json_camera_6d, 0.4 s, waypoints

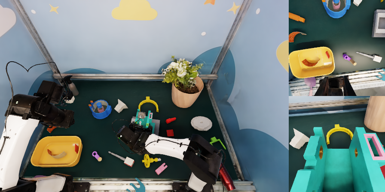R -12 161 854, 13 -34 93, 99 12 -9, 74. L -333 114 681, 4 36 93, 99 11 -8, 25. Camera 898, 0 -63 -77
{"right": {"position": [-0.012, 0.161, 0.854], "rotation": [0.080, -0.933, -0.352, 0.988, 0.120, -0.093], "gripper": 0.074}, "left": {"position": [-0.333, 0.114, 0.681], "rotation": [0.129, -0.928, 0.349, 0.991, 0.108, -0.080], "gripper": 0.025}}

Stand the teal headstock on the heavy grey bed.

{"right": {"position": [-0.011, 0.163, 0.856], "rotation": [0.069, -0.936, -0.345, 0.988, 0.111, -0.104], "gripper": 0.033}, "left": {"position": [-0.333, 0.114, 0.681], "rotation": [0.130, -0.928, 0.350, 0.991, 0.109, -0.080], "gripper": 0.026}}
